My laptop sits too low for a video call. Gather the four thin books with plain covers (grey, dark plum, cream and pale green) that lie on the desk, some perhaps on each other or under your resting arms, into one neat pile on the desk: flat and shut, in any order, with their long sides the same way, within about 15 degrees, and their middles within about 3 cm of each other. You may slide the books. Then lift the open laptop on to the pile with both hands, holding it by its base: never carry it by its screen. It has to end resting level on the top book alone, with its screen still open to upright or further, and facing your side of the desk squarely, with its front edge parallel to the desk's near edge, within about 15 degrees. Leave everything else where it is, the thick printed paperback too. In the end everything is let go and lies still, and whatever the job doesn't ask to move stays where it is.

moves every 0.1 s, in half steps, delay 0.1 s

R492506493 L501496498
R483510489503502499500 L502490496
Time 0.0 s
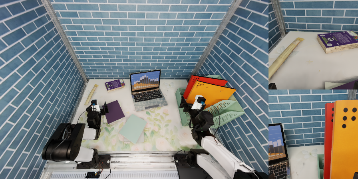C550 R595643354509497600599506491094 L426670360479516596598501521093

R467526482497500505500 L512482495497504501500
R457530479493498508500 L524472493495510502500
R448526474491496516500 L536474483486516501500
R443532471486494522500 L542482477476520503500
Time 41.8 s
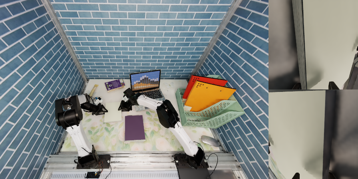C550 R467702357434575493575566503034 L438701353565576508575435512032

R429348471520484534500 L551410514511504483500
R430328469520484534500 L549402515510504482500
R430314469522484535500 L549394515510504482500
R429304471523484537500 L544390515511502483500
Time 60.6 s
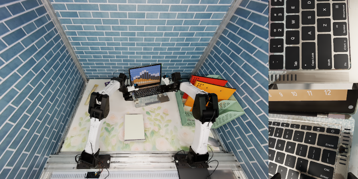C550 R560682403456577546589529535078 L494689388552584514524501403090

R315428408508448541500 L622292485557540433500
R313408400509450541500 L615294476557540433500
R315392392509452541500 L609298468554540434500
R314394381510454544500 L602310455553540436500
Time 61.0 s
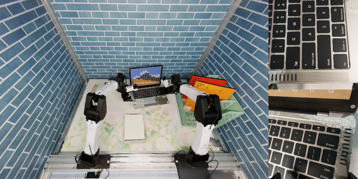C550 R558682396457578546589528535078 L491683382553584514523502403090

R316402374510454544500 L597324448552540435500
R316414370510454544500 L592342441549540435500
R318422374512454545500 L588354443548540437500
R321422377514456546500 L587362445546540436500
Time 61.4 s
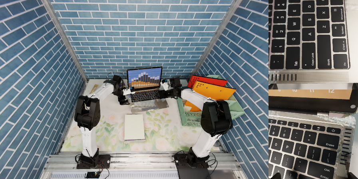C550 R553677383459577548590527534078 L486679370554583514521503402090

R325418382515456547500 L584366446546540436500
R327412387517456548500 L582366446547540435500
R328408393521458550500 L581368448547538435500
R329404396521458553500 L579372447544538435500
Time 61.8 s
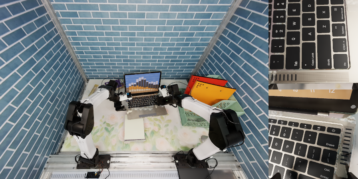C550 R548677368460577549591527532078 L481679357554584512518502402090

R330400398521460553500 L575378445542536436500
R330394403522460555500 L572386439535536435500
R330390403523460558500 L570392431530534437500
R333392400520462559500 L568396425526534436500
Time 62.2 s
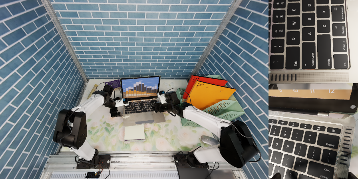C550 R542676354461576552592526530078 L475679345554584512515504401090

R334394398519464558500 L567402418521532436500
R338398396514466558500 L565404419522530435500
R343402392511468556500 L565408419520530434500
R344400397509470559500 L568408425521530432500
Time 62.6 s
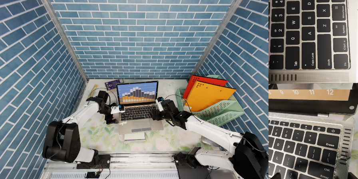C550 R536675339462575554592527528078 L469680332553585509514503401090

R345396404509472562500 L569408433521528432500
R345396420510472565500 L572416443521526432500
R346396432511474568500 L574420452521524432500
R342394460516472575500 L583432481527524430500
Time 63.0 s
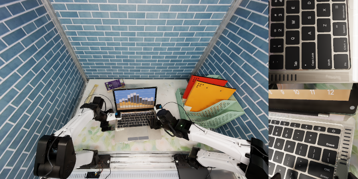C550 R532676326463576554593527526078 L464680320552585507511502401090

R336388483522470580500 L589438503531522430500
R342384498522470580500 L593436517531522430500
R340378506525468580500 L593430521530520432500
R341370504523466579500 L592422518528520431500
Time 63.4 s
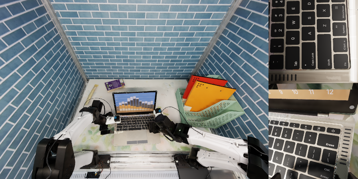C550 R531680322464576555593527523078 L463684318553585508509503400090

R340366502523464579500 L593420514524520431500
R339362499521464578500 L594418512521520432500
R340362497521464578500 L594416512521520432500
R340362497521464578500 L594416510521520432500
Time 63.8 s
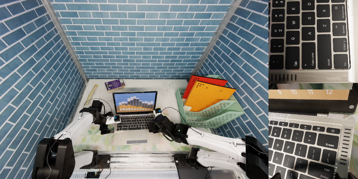C550 R531681323465575556593528522078 L463685318553584509509505401090

R342362498521464578500 L593416510521520432500
R340362497522462576500 L593414510521520432500
R340362497522462576500 L594416508519520431500
R340362497522462576500 L594416508519520431500
R343374492516462575500 L595424502512518432500
R345384488510462574500 L597432494504516429500
R343384487511458576500 L598432492506514430500
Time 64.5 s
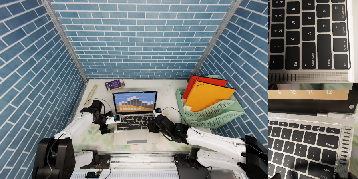C550 R531681323465575556594528522078 L463685319553584509509505401090

R339384485512456579500 L597432489510514431500
R338382487513456580500 L596430491512514432500
R337380491516456579500 L595428497514514432500
R339384490514458578500 L592428502515514435500
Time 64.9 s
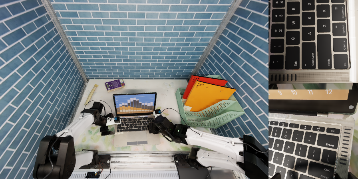C550 R532684321465577553593528522078 L464688317554584507510502400090

R343392487512458575500 L589432503514514437500
R343388487512458575500 L591430504514514437500
R344384490512458575500 L591428504514514437500
R344384490512458575500 L591428504514514437500
